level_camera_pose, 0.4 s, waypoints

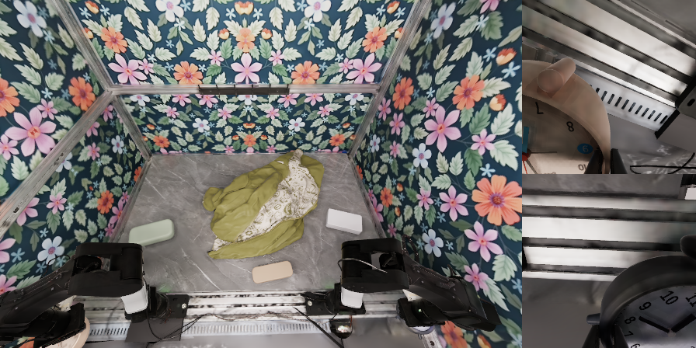R 450 784 83, -1 100 0, 100 1 3, 11. L -527 769 50, 1 100 -1, 90 -1 44, 5. Camera 857, 0 77 64, 100 0 0
R613696271499600500600501503011 L368692263501600499590499544005

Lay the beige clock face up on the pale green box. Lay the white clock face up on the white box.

R612694270498600500600502503000 L369690263501600500590499543000
